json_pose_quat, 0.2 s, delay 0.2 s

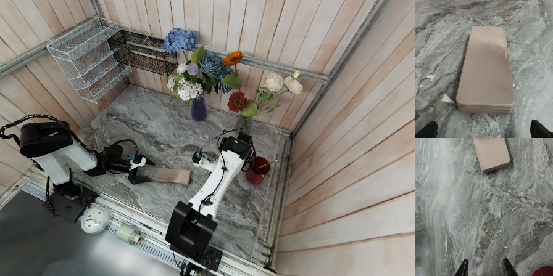R 240 -281 185, -1 34 -94, 100 -1 -2, 29. L 211 30 34, 28 -87 -41, -95 -32 2, 86. Camera -42 -363 860, 54 21 -82, 38 -93 1
{"right": {"position": [0.240, -0.281, 0.185], "rotation": [0.127, -0.700, -0.693, -0.116], "gripper": 0.029}, "left": {"position": [0.211, 0.030, 0.034], "rotation": [0.323, 0.684, -0.486, 0.438], "gripper": 0.086}}

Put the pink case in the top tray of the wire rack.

{"right": {"gripper": 0.030}, "left": {"position": [0.214, 0.030, 0.041], "rotation": [0.333, 0.668, -0.481, 0.460]}}
